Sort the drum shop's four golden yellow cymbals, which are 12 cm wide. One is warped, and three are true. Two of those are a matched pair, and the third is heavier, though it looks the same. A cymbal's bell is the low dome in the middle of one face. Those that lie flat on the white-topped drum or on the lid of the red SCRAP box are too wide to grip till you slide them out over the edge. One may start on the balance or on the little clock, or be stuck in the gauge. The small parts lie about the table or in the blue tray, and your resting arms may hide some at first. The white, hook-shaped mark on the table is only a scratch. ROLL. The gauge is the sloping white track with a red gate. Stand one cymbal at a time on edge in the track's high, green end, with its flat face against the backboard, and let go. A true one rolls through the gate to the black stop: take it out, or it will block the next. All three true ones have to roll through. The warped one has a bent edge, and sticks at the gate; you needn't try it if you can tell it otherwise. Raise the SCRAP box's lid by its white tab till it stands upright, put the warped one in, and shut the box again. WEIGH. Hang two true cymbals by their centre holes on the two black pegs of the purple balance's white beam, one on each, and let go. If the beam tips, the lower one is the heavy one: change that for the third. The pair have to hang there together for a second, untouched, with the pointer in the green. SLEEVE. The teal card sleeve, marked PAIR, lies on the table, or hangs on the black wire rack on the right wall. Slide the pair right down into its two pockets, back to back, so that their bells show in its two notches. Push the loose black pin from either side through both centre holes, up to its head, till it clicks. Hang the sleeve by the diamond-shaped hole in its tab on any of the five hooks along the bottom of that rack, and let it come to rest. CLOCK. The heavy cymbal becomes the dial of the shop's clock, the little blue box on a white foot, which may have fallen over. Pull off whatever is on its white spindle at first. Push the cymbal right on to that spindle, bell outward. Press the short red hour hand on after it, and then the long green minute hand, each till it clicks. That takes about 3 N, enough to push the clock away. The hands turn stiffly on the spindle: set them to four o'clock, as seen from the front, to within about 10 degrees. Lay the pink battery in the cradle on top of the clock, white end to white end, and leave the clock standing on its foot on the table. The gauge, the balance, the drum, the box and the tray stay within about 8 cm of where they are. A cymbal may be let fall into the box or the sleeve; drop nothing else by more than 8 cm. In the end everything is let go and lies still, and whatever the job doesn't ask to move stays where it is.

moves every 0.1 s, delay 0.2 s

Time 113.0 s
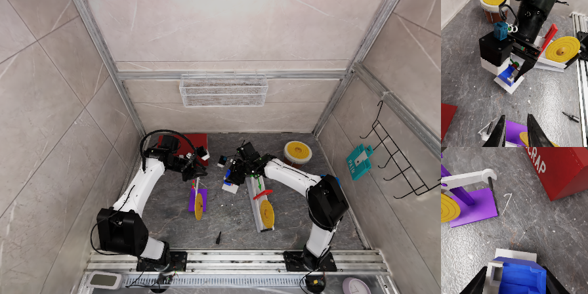C550 R508692363440578517523497597059 L483664354577562513524491403024

R501512494499492505490
R497512492498494504490
R497511491497495503490
R498512490496496502490
R497509491495496502490
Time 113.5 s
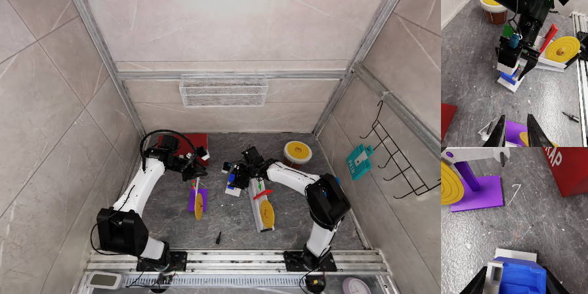C550 R511698362438577515517495598059 L483664354577562513524491403024

R497508491495496502490
R497506492495496502490
R497506491495496502490
R497506491495496502490
R497506491495496502490
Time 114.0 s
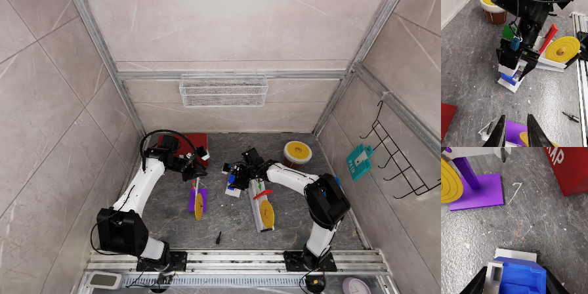C550 R511699362437577515517495598059 L483664354577562513524491403024

R498505492496497502490
R500503494497498501490
R501502496498499500530
R501501498499499500530
R501501499499500499525
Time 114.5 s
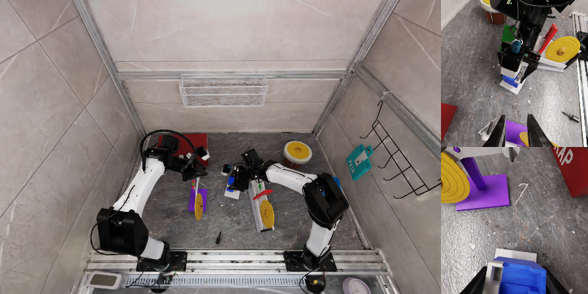C550 R510700360435575510514499599062 L483664354577562513524491403024

R502502500
R502502500
R502502500
R502502500
R502502500
R506500498499500498500
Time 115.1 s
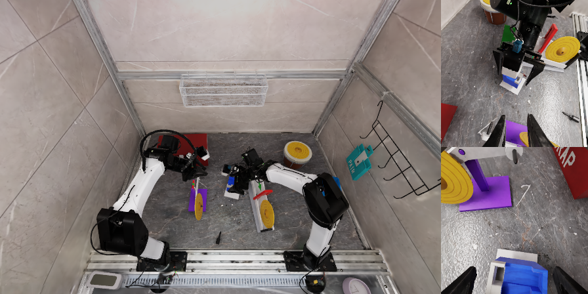C550 R510700360435575509513500599088 L483664354577562513524491403024

R509499495498499497500
R516490493498499498500
R521479493
R522468497
R519460499504500503500
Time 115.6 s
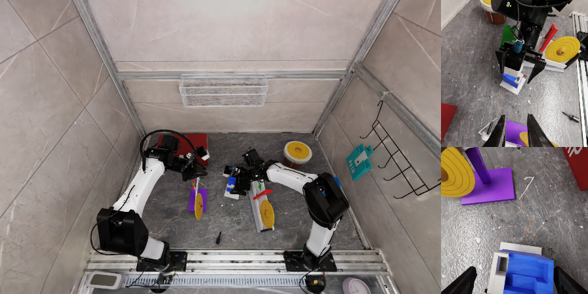C550 R515701358438578506514503599088 L483664354577562513524491403024

R511465500504499504500
R504473499504499504500
R499482499503498503500
R498486498502498503500
R497486499502498503500
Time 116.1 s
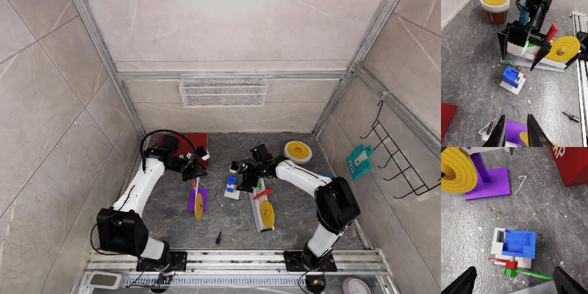C550 R520694359438578509515501599088 L483664354577562513524491403024

R497485500502499503500
R497485500503499503500
R497487500503499503500
R498490499502499502500
R499495500
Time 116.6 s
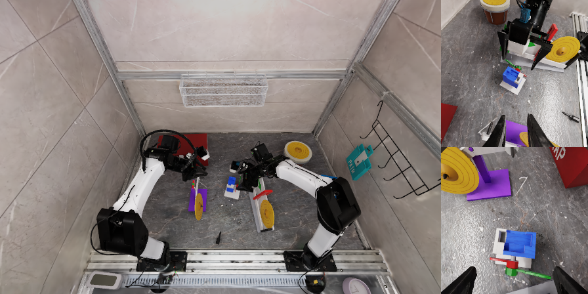C550 R520691359437577509514500599088 L483664354577562513524491403024

hold
hold
hold
hold
R505499495497499499500 L505502502503504500518
R511497490495498498500 L510504504504507500518
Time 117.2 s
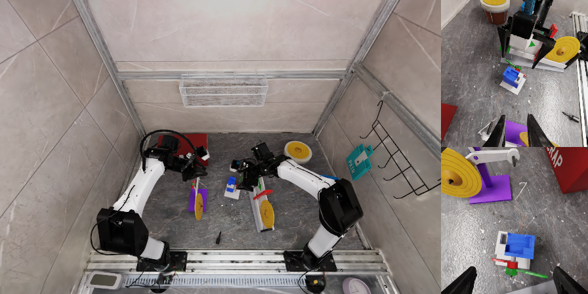C550 R520690359436576510514499599088 L483664354577562513524491403024

R520486491496498498500 L520512507505512501534
R528476493 L528517510505517501525
R528471495500499500500 L530517510505518501512
R523475498501500501500 L530520511506518501521
R517482499501500501500 L530522510507519500521
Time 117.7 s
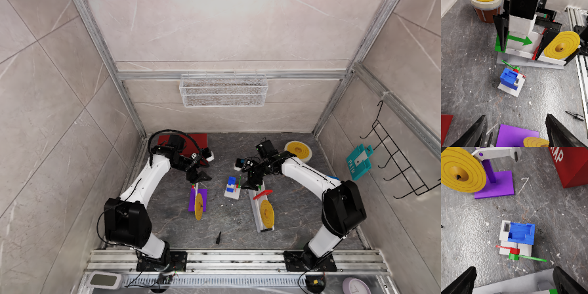C550 R526685358437577507513501599088 L488669356577564506514491401066

R514488501 L531524509507520500511
R509493501 L527529510507520499500
R505497499 L522529509508518499500
R501501497 L518526507508516498500
R501502497 L516520505507514498500
